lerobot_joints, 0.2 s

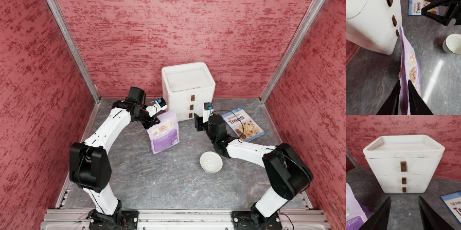R joints 32 97 51 31 16 5, 446 -88 195, 94 25 -24, 26 -97 0, 56. L joints -13 99 87 -48 26 40, 399 134 200, 34 -53 -78, -86 -50 -4, 20. Camera -123 60 879, 64 -1 -77, 0 -100 1
{"right_j1.pos": 31.5, "right_j2.pos": 96.9, "right_j3.pos": 51.1, "right_j4.pos": 31.1, "right_j5.pos": 15.7, "right_j6.pos": 5.0, "right_grip.pos": 61, "left_j1.pos": -13.4, "left_j2.pos": 99.0, "left_j3.pos": 87.4, "left_j4.pos": -48.2, "left_j5.pos": 25.7, "left_j6.pos": 40.0, "left_grip.pos": 22}

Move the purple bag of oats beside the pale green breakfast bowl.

{"right_j1.pos": 31.5, "right_j2.pos": 96.9, "right_j3.pos": 51.1, "right_j4.pos": 31.1, "right_j5.pos": 15.7, "right_j6.pos": 5.0, "right_grip.pos": 59, "left_j1.pos": -13.4, "left_j2.pos": 97.5, "left_j3.pos": 86.1, "left_j4.pos": -47.1, "left_j5.pos": 25.9, "left_j6.pos": 40.0, "left_grip.pos": 0}
